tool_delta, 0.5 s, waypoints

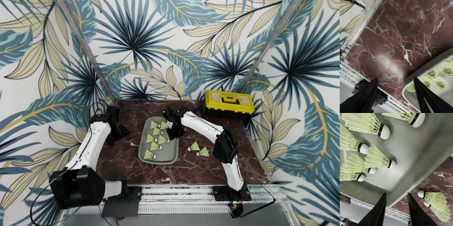R 36 696 339, -11 99 -7, 90 13 42, 42. L -289 639 302, -11 99 12, 71 0 71, 74. Camera 798, 1 78 62, 100 -2 0

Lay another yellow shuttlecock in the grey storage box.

R468541484493500581501 L500500500500500500501
